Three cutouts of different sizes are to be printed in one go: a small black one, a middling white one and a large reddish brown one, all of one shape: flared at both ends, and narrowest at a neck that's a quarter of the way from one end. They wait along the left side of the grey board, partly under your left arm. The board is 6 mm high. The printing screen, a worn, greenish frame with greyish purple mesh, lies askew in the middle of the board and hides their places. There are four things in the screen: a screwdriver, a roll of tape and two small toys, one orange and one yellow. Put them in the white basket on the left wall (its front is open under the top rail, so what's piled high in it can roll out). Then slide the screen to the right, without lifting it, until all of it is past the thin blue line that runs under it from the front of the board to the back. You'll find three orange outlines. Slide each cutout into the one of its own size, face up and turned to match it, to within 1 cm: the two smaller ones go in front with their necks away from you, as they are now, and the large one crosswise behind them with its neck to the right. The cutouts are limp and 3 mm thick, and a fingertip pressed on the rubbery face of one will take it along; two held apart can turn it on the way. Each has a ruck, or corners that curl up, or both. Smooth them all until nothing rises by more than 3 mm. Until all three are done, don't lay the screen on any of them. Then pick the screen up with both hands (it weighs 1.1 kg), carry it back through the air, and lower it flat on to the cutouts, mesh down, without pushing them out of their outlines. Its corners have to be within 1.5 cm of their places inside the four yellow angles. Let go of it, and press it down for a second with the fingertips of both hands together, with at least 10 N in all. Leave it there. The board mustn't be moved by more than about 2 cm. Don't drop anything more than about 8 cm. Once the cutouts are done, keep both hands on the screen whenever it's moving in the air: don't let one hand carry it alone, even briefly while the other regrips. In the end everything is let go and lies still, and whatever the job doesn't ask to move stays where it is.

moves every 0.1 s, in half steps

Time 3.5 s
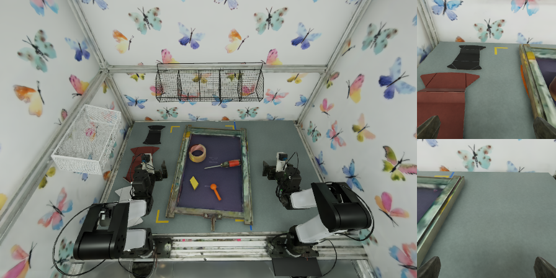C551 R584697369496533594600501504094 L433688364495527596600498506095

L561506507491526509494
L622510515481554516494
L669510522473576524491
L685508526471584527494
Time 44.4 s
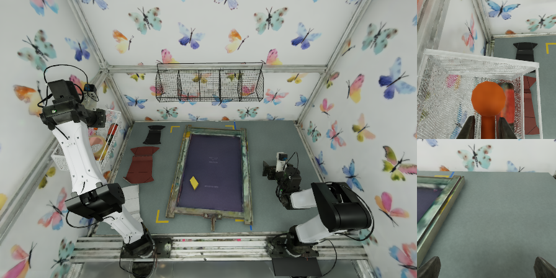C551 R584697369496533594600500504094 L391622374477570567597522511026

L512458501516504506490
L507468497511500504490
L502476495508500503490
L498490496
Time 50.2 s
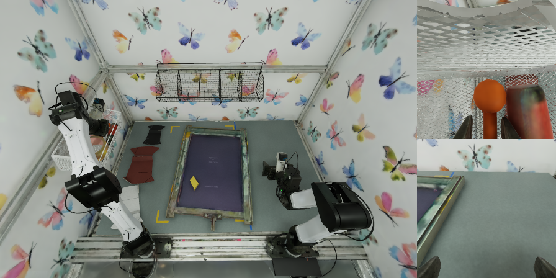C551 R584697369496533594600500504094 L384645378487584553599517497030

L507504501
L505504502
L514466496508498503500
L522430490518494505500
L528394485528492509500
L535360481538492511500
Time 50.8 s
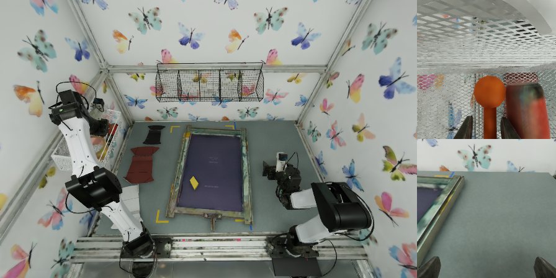C551 R584697369496533594600500504094 L385643377485584552599517501030

L542328480547492515500
L541312483555492518500
L544338486551488518500
L542370487542482518500
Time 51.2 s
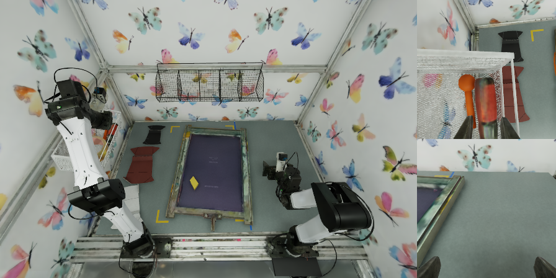C551 R584697369496533594600500504094 L399627373487578562599516501030

L567414488529478515500
L589442491522476514500
L593468487518472509500
L582478486519466509500
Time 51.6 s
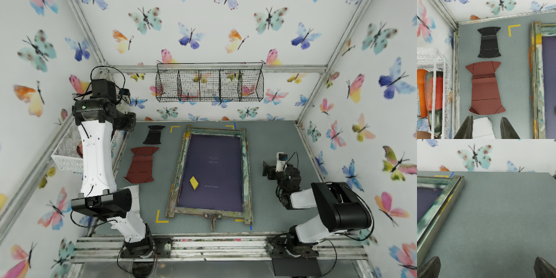C551 R584697369496533594600500504094 L423628370489581557599515497030

L565502483522458505505
L557522484526452503505
L550538485529448500507
L550538499537446498505
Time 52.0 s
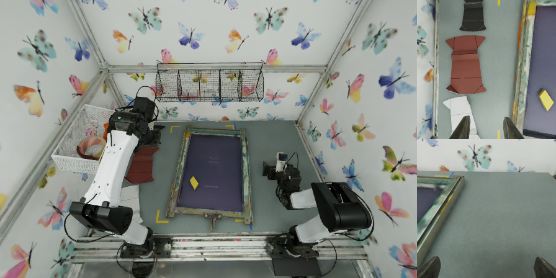C551 R584697369496533594600500504094 L441644359483589543599516504036

L554542506541444494507
L559548512542444491505
L565552516543444489507
L570556518543444484505
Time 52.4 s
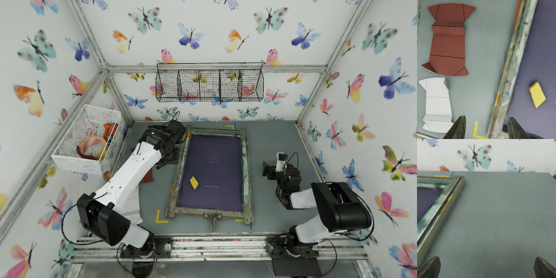C551 R584697369496533594600500504094 L456663350476590536597519518045

L577562519542444482507
L584572523539446479505
L591584524536448478507
L594592522534448478505
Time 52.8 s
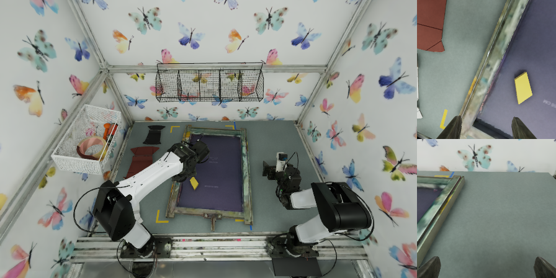C551 R584697369496533594600500504094 L470681342471591530592518534053

L601592521535450475507
L608594522531450472505
L578558534534460473500
L551520547533470476500
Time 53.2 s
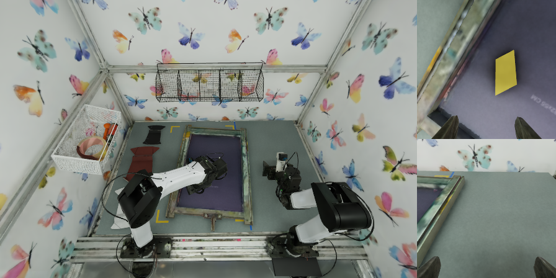C551 R584697369496533594600500504094 L483697336469591526586516548058

L526488554534480478500
L518478558531486481500
L516478557530490484500
L515478555528492485500
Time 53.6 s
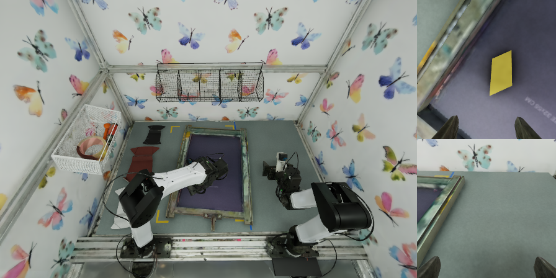C551 R584697369496533594600500504094 L484698338471592527584511554058

L513478551527494487500
L512480541524496489500
L512482530518498491500
L509486520512500492500
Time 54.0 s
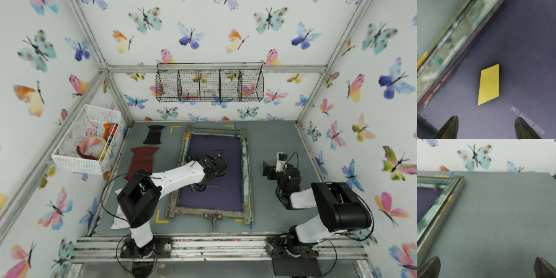C551 R584697369496533594600500504094 L485696342473590535583503556058

L505494511507500497500
L504498503
hold
L500502496
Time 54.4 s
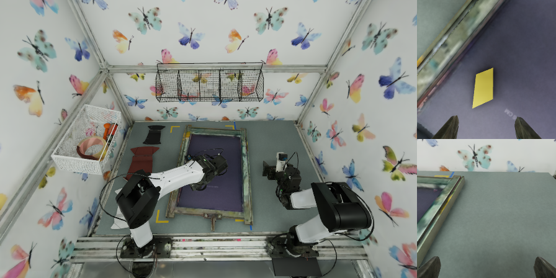C551 R584697369496533594600500504094 L485695344475589537582500557058

L500502496
L500502496
L500502496
L498502496
L498502496
L498502496
L498502496
L493526503498502501500
L487550510
L487570515498506501500
L490576527499506498500
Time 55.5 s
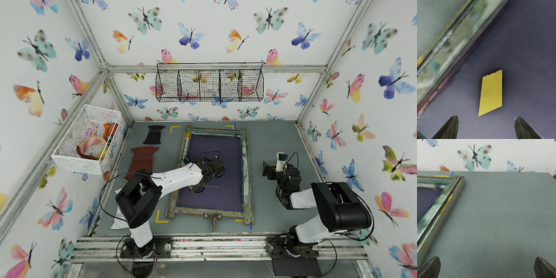C551 R584697369496533594600500504094 L482701344473589537582501557058

L498570529501506497500
L505566529501506497500
L507556525500506496500
L506548522
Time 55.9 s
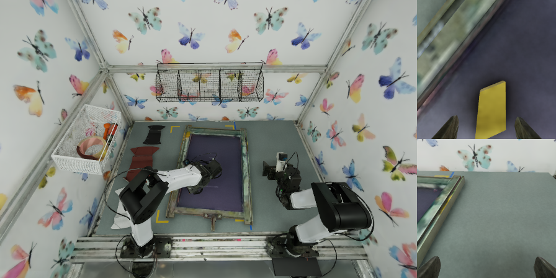C551 R584697369496533594600500504094 L481709347474589538583500556058

L502542519
L502540514
L505534511
L505528506
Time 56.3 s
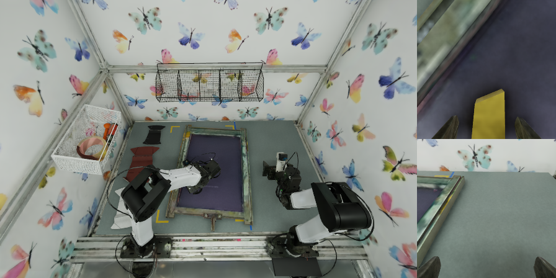C551 R584697369496533594600500504094 L481712348475589539583499555058

L504522505
L503520501
L501520502495502503500
L500520500495502503500
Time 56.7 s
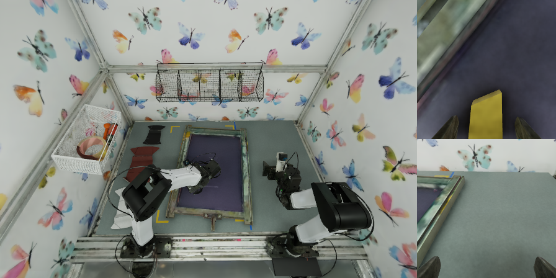C551 R584697369496533594600500504094 L481713349475589538584499555058

L500518500
L503508501
L504502503
hold
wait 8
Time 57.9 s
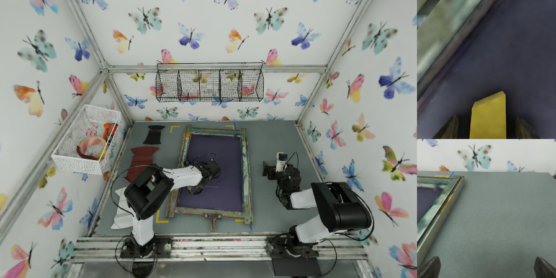C551 R584697369496533594600500504094 L481714348475589537584501555058

L503502501499502498460
L503502501499502498460
L501502502500500500460
L500502500500500500471
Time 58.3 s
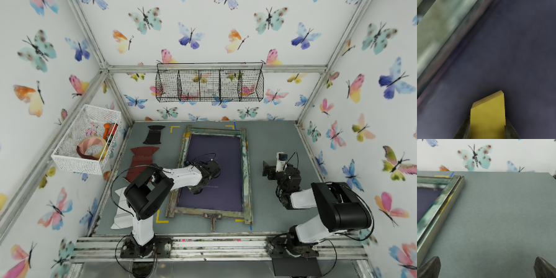C551 R584697369496533594600500504094 L481715349476589537584500554030

L500502500500500500471
L500502500500500500471
L500464500
L500424500
L498388501
L500358504
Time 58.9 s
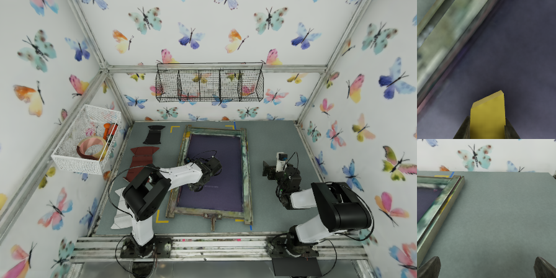C551 R584697369496533594600500504094 L482707349475590537584501554030

L480348505505502502490
L458352504503506507490
L418358510505510515490
L392354520510516522490
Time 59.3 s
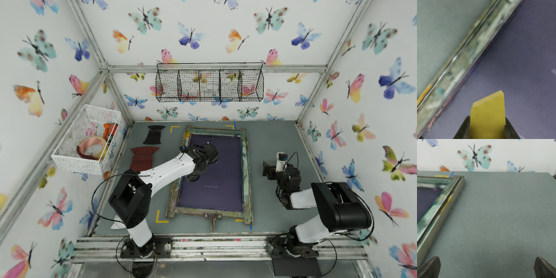C551 R584697369496533594600500504094 L477687353476589539585500553030

L377348529515520526490
L377342534517524527490
L378342537518528529490
L378344537519530531490
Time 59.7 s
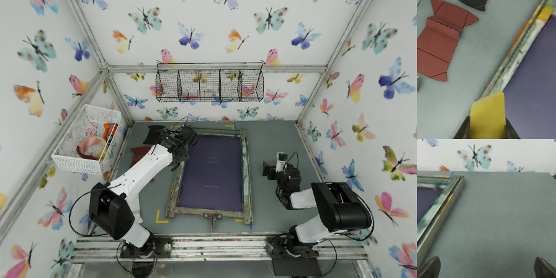C551 R584697369496533594600500504094 L457666360471583547588505546030

L381346538519530531490
L385344537519530531490
L387342538519532531490
L391344536518532529490
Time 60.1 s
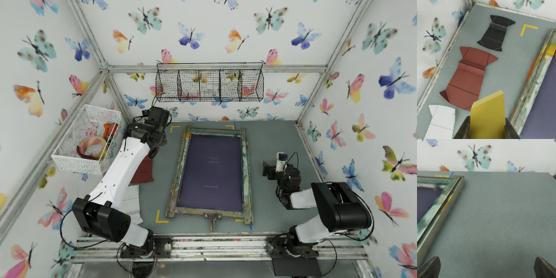C551 R584697369496533594600500504094 L436645368465575557591513539030

L395354530515532528490
L400368527513530527490
L403400524505526529490
L404424521496522529490
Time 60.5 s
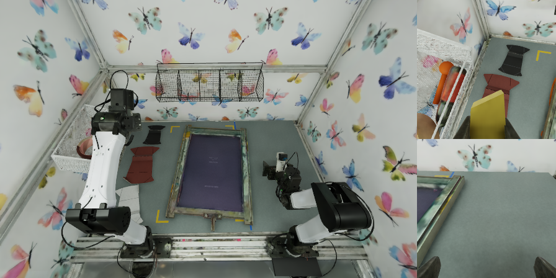C551 R584697369496533594600500504094 L416626372460566564591523533030

L402440513491518528490
L398440508492514530490
L398440504492512530490
L397438502494512529490
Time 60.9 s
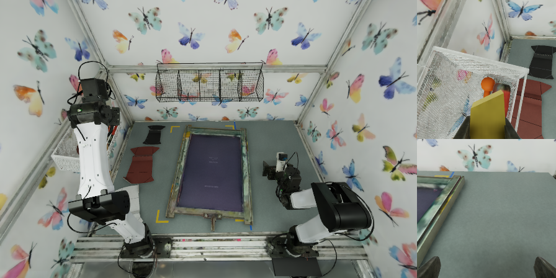C551 R584697369496533594600500504094 L396619374452564560588538529030

L437452503497512521490
L478470501500512513490
L509480500502510508490
L514478502506508504490
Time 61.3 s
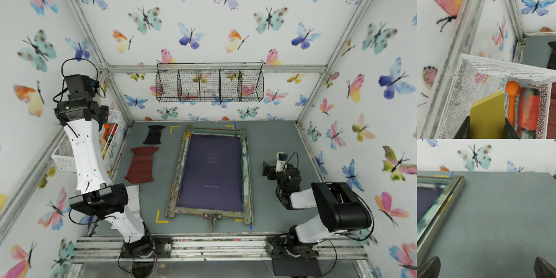C551 R584697369496533594600500504094 L388617374449563558585545526030

L514476502508506503490
L512476503510504502490
L512476501509504500490
L509476500509502500490
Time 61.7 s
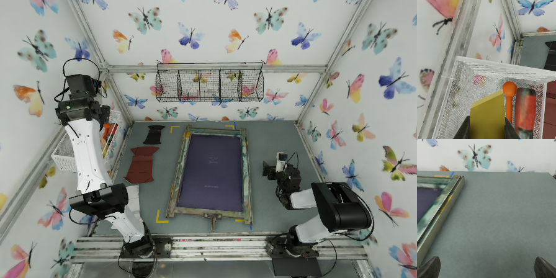C551 R584697369496533594600500504094 L389617374450563559586545524030

L504476498508500503490
L503480496508500503490
L501484497
L501488497
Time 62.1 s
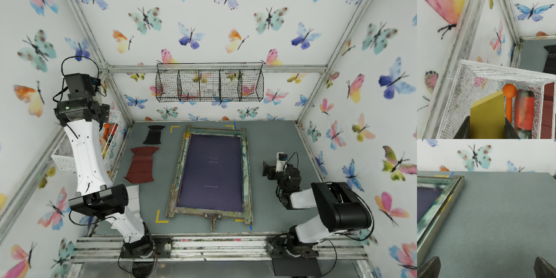C551 R584697369496533594600500504094 L390615374450561562586545525030

L499496498
L496504502
L497508504
L498508501
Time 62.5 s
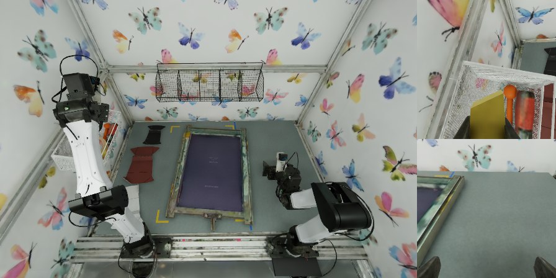C551 R584697369496533594600500504094 L390614374450560563586545526030

L498508501
L498506501
hold
hold
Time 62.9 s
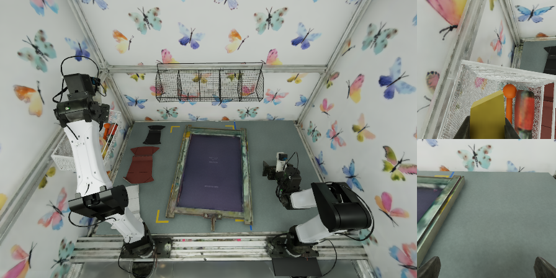C551 R584697369496533594600500504094 L390615374450561562586545525030

hold
L490522502495500498490
L481546502489500496490
L472572502483500492490
L464582499481500493490
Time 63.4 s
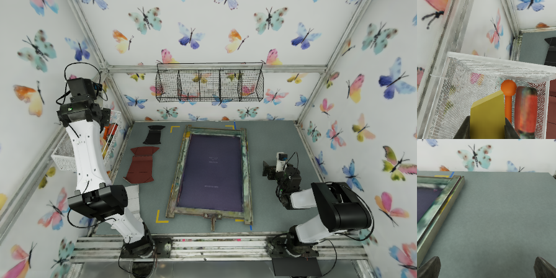C551 R584697369496533594600500504094 L388623374452566557587544522030

L465574501484502494490
L468572502484504494490
L473560504487504495490
L471560505487502495490
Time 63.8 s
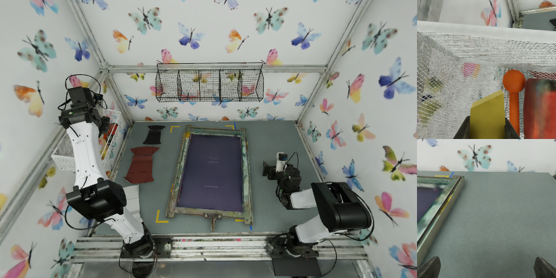C551 R584697369496533594600500504094 L383634374454573551588543518030

L477556507489502494490
L479556508489502494490
L482550509489502496490
L486544509489502496490
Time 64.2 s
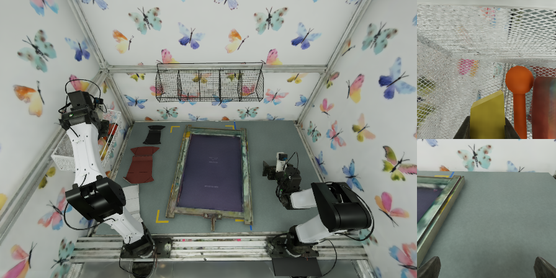C551 R584697369496533594600500504094 L381639374455575549589543516030

L488534508492500497490
L489532505492500497490
L490530502491498495490
L492530502491498495490
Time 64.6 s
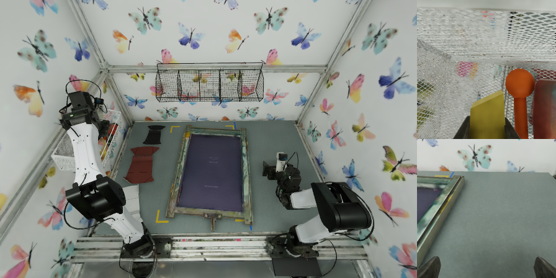C551 R584697369496533594600500504094 L380640375455575549589543515030

L491528500491498495490
L491526500492498497490
L495522498494500496490
L496514497
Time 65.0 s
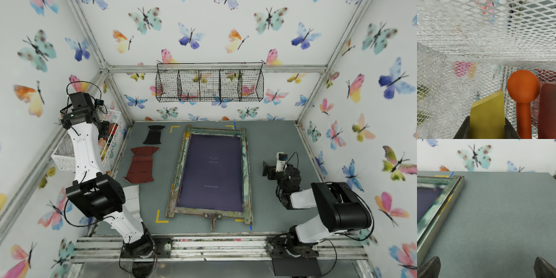C551 R584697369496533594600500504094 L379642375456576548589543515030

L500508496
L501508497
L504506498
L503506496
L503504496
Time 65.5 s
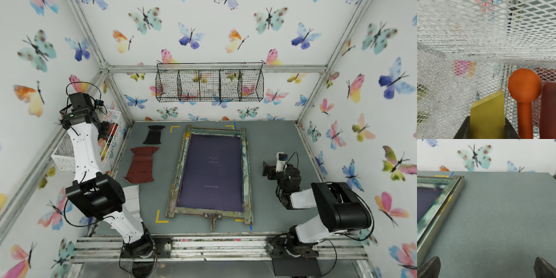C551 R584697369496533594600500504094 L379643375456577547590542514030

L502504499
hold
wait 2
L502500499500500500514
L500500500500500500514
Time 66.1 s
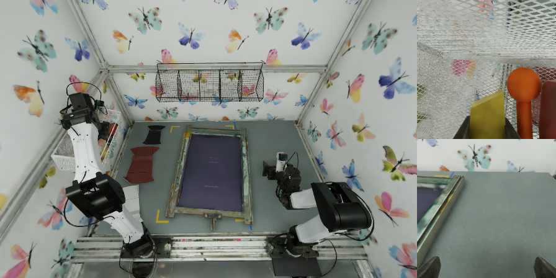C551 R584697369496533594600500504094 L379643375456576547589542515036

L500502500500500500513
L506504499
L506504499
L506504499
L519466498505500502500
L531430496512500503500
